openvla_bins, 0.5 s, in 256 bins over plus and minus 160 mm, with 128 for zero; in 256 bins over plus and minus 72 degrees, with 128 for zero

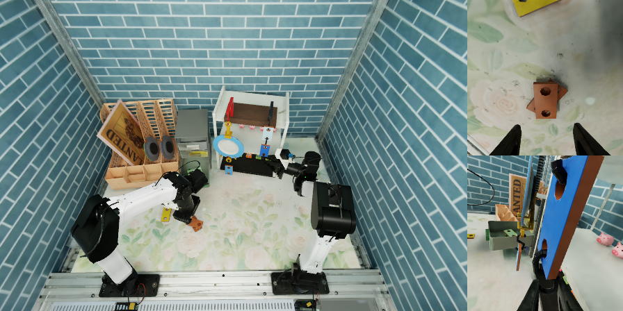R 135 17 887, -91 -32 28, 41 -83 38, 21. L -177 246 858, 0 64 77, 32 -73 61, 54. Camera 894, 1 -64 -77

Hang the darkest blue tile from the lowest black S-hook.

128 128 129 127 127 129 144 128 128 128 128 128 128 149
